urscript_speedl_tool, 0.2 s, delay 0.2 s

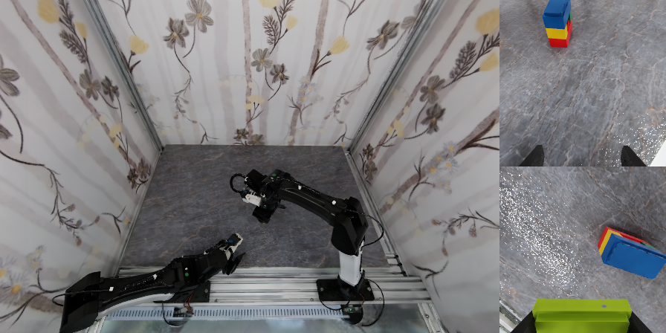R 72 774 381, -4 100 3, 52 0 86, 62. L -38 838 261, 60 54 59, 70 0 -71, 60. Camera 899, 1 77 64, 100 -1 0

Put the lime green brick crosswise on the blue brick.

speedl(in_tool([0.026, 0.092, 0.021, -0.01, 0.00, -0.66]), a=5) # right
rq_move(118) # right
speedl(in_tool([0.000, 0.000, 0.000, 0.00, 0.00, 0.00]), a=5) # left
rq_move(93) # left
